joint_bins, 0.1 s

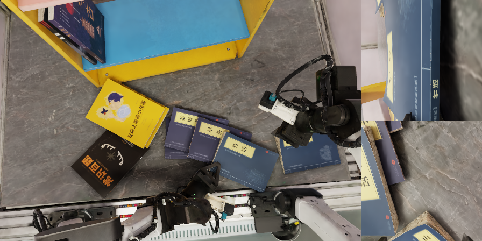R joints -5 73 57 -68 -11 -60, 225 -288 135, 13 19 -97, 82 -58 0, 66. L joints -85 111 36 45 -32 73, 121 -109 38, 57 -68 -45, -31 33 -89, 18. Camera 142 -7 756, 18 -1 -98, -9 -100 0

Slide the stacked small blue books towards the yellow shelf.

128 128 128 128 128 128 181 128 123 128 127 127 131 0
